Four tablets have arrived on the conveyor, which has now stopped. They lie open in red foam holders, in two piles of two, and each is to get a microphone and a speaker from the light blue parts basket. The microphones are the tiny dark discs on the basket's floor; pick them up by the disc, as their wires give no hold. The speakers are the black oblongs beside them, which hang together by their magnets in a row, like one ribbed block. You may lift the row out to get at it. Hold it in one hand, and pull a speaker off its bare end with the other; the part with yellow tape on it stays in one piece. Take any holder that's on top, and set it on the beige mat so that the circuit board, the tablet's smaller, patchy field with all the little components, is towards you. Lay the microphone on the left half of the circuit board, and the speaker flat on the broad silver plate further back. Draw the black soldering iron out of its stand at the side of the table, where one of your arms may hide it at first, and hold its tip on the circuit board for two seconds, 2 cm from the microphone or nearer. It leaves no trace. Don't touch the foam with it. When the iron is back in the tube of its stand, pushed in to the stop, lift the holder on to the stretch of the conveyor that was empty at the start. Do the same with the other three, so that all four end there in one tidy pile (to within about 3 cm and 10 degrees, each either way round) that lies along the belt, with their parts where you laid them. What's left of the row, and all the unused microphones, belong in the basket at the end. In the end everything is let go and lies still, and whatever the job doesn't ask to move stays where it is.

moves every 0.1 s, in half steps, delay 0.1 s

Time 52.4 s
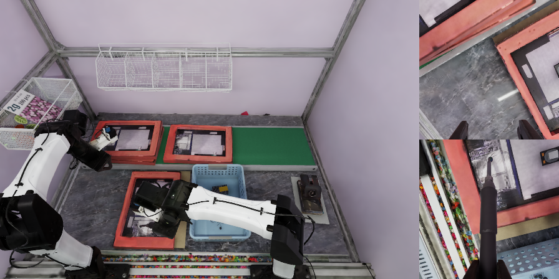C551 R464681308472596507528501596013 L404674360513597521586499450047

R494490517504502505490
R495490516505502503490
R496492514505502503490
R495492509
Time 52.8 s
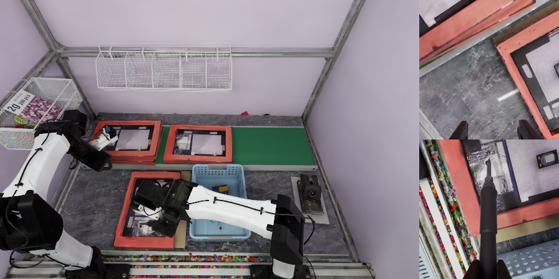C551 R464681309472596509530500596013 L404674360513597521586499450047

R494492506
R495492504
R496492502
R496492502
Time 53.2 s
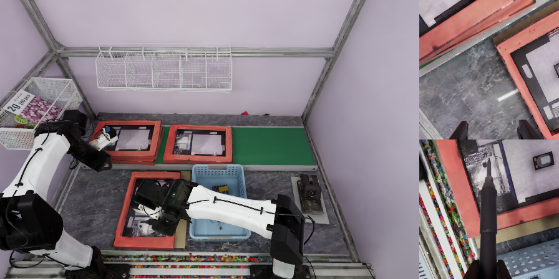C551 R464680310472595510530499595013 L404674360513597521586499450047

R497494501
hold
hold
hold
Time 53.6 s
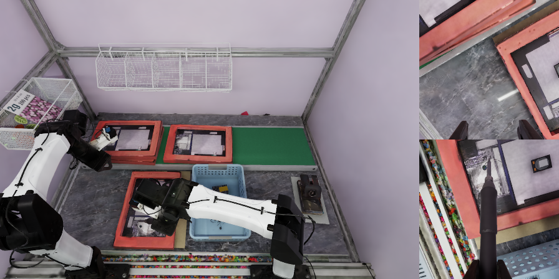C551 R463679310471595510530499595013 L404674360513597521586499450047

hold
R504510500
R508518502498500496490
R512524500497500493490
R517532499496500491490
R519538492495498490490
R522540490495498490490
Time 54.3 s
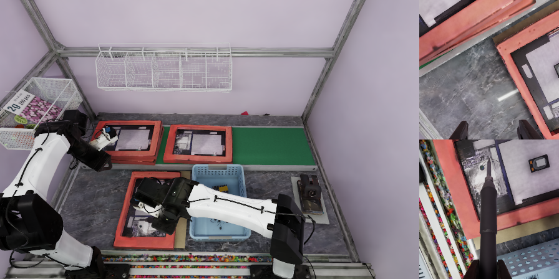C551 R464680311471595510531499595013 L404674360513597521586499450047

R520536491495498490490
R517532491496498491490
R512524491497498493490
R512524491497498493490
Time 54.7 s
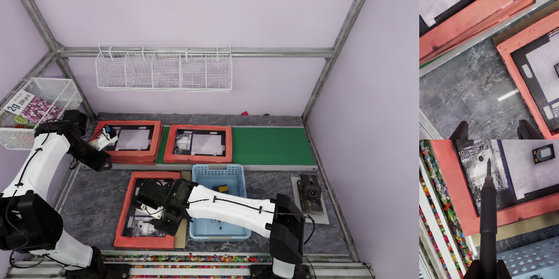C551 R465683310474596509530499595013 L404674360513597521586499450047

R510522492496498495490
R509520493496498495490
R509518493496498495490
R508514495
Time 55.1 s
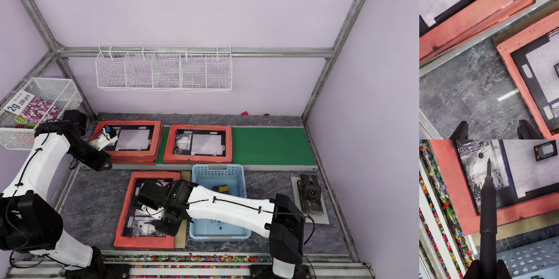C551 R466684310475596509530499595013 L404674360513597521586499450047

R505512496
R506512494
R505512496
R505512496
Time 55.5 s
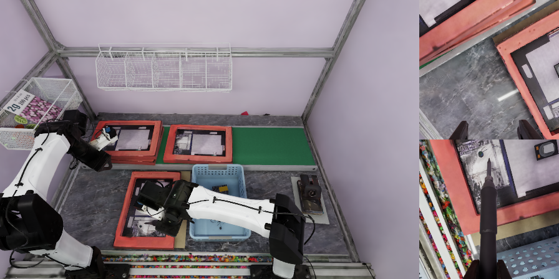C551 R466684310475596509530499595013 L404674360513597521586499450047

R505510496
R505510496
R505510496
R505510496
R505510496
R505510496
R505510496
R505510496
R505510496
R505510496
R505510496
R505510496
R505510496
R505510496
R505510496
R505510496
R505510496
R505510496
R514484492497502493490
R524460487496502491490
R535408484495502492490
R542360481
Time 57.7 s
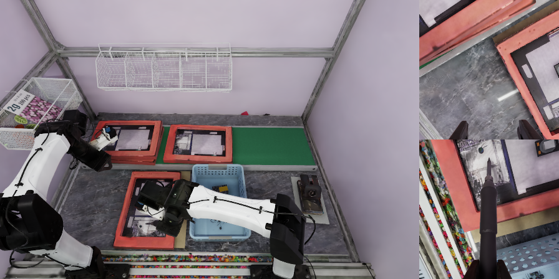C551 R469681309479597507530499595013 L404674360513597521586499450047

R533330499500502504490
R534324509501502510490
R563380547501508510490
R588444578500512507490
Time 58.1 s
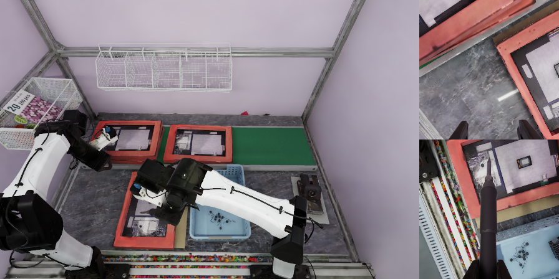C551 R470653313468594511532500595013 L404674360513597521586499450047

R618494594496516500490
R626494594498516503490
R624482586502516508490
R619478581503514511490
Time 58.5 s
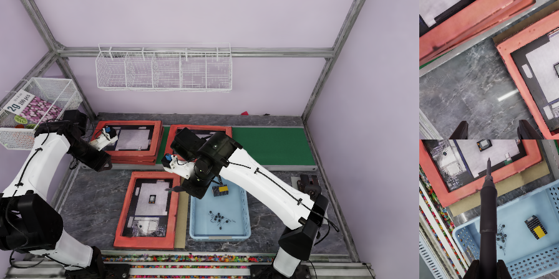C551 R492657331474596511547502588013 L404674360513597521586499450047

R622480573504516512490
R626484566504516512490
R634488545507516511490
R637486533511516513490
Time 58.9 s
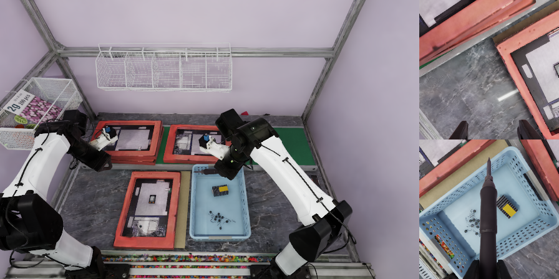C551 R517658344474596515561504579013 L404674360513597521586499450047

R641488514513518513490
R640486507515518514490
R639490497518520513490
R639492490519520511490
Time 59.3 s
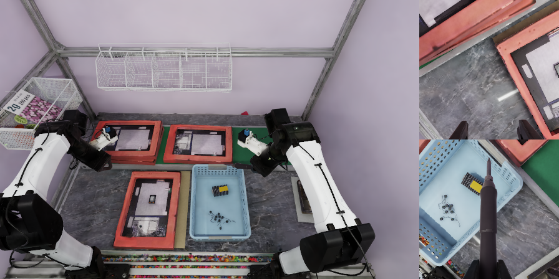C551 R544659346474594522574505567013 L404674360513597521586499450047

R634496471523522509490
R628496458525522505490
R620498439528524503490
R617498433532524501490
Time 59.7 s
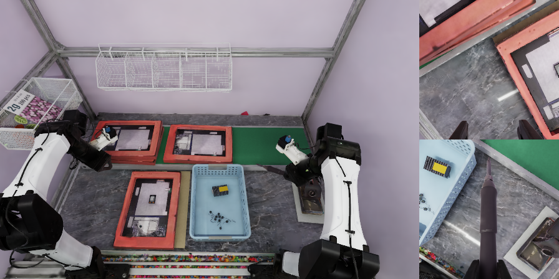C551 R571662338479592533587503548013 L404674360513597521586499450047

R607504419534528494490
R599508412535530488490
R586512400537534480490
R584512392537538473490
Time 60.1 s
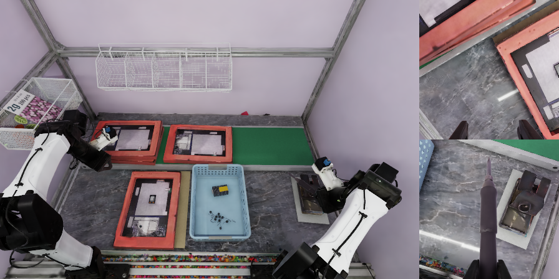C551 R591667320494587548598495521013 L404674360513597521586499450047

R569532404530536474490
R558552423524530475490
R531560467515516486490
R517552494512506491490
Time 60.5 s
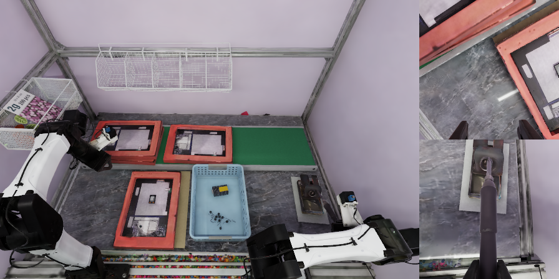C551 R600677303514583554599487495013 L404674360513597521586499450047

R509528520511500493490
R506514525510500495490
R498508527509498501490
R488512528508496510490
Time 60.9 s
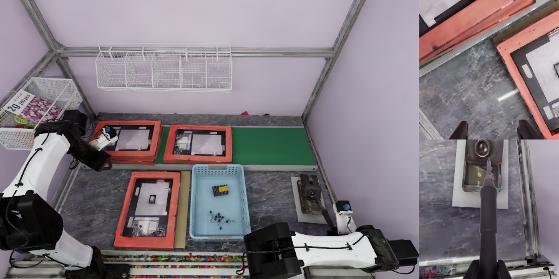C551 R601686303515582555599486495013 L404674360513597521586499450047

R489504522507498509490
R492498516508500507490
R497490512508502502490
R498488511508502502490
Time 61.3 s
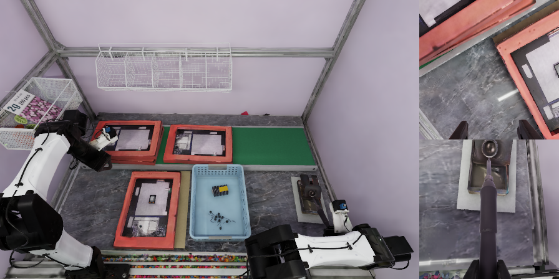C551 R600688305512583555599489496013 L404674360513597521586499450047

R498486511508502502490
R498486511508500502490
R498486511506500501490
R498488508
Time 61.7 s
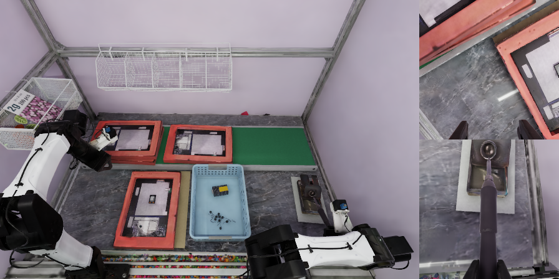C551 R600688305512582556599489495013 L404674360513597521586499450047

R499490506
R501490503
R502492501
R502494501
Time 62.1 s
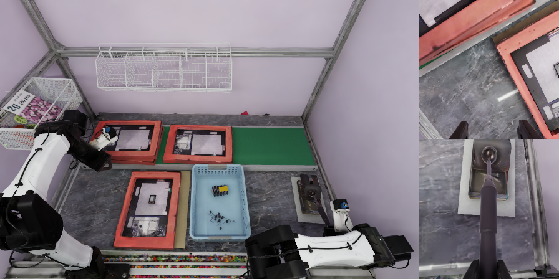C551 R600687306511581558599490495013 L404674360513597521586499450047

hold
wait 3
R504504500498502499490
R508508502499504497490
R509510508
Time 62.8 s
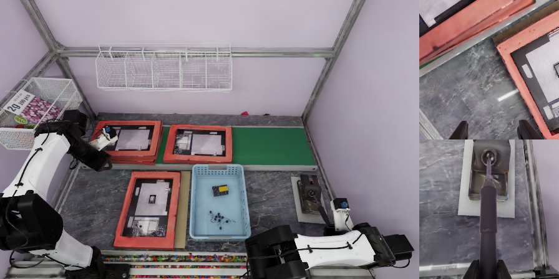C551 R599687307511581558599490495013 L404674360513597521586499450047

R508514510
R503520511497502501490
R498522511499500502490
R498518508
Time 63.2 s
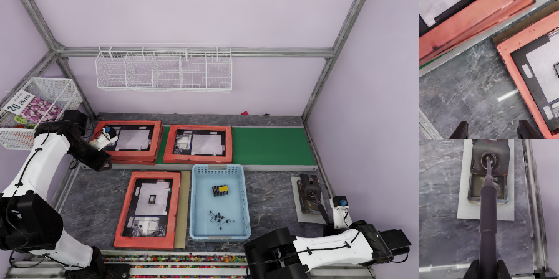C551 R599687309511581558599490495013 L404674360513597521586499450047

R501516503
R502514501
R502514501
R503514499
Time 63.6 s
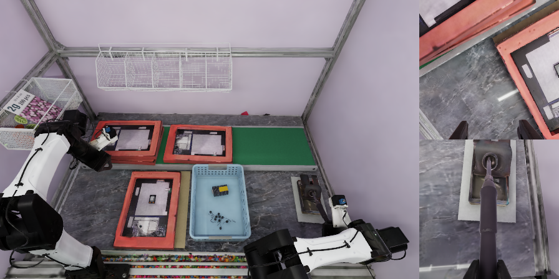C551 R599687309511581558599490495013 L404674360513597521586499450047

R501514498
R501510498
R501506498
hold
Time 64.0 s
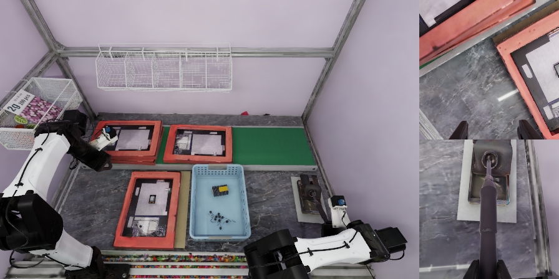C551 R599689309511581558599490495013 L404674360513597521586499450047

hold
hold
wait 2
R507504511500504500490
R517506522498510499490
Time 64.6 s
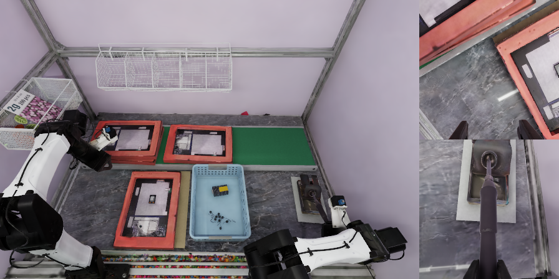C551 R600689309512581558599490495013 L404674360513597521586499450047

R521510536499510497490
R524514538498510496490
R525514540498508496490
R524514542498508496490
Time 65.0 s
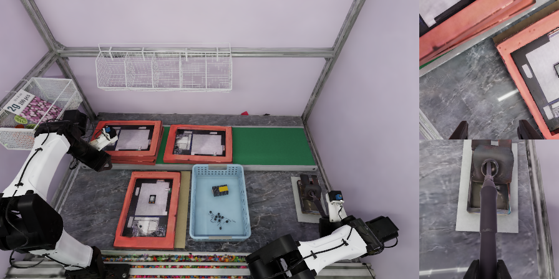C551 R600691316511581558599491495013 L404674360513597521586499450047

R520512540499506495490
R518512536499504495490
R514510527499504495490
R513508522499502495490
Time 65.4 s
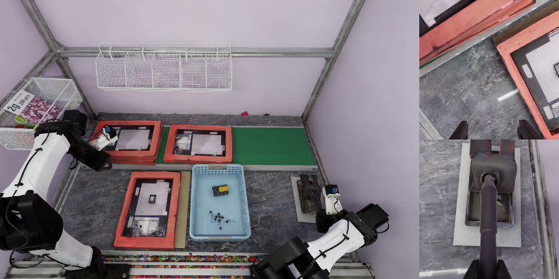C551 R601694322510581557599491495013 L404674360513597521586499450047

R507508516
R504508512499500497490
R505506508
R504504505
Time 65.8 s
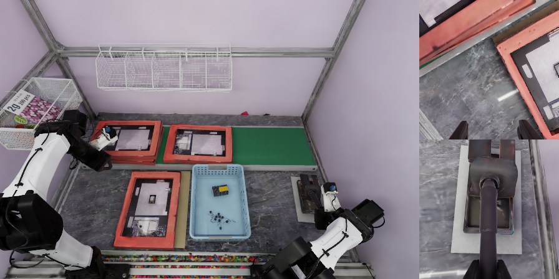C551 R601695324511581557599491495013 L404674360513597521586499450047

R503502502
R503502502
R503502502
R503502502
R503502502
hold
R502502497497500498540
R500500493494498499540
R495494481491498499533
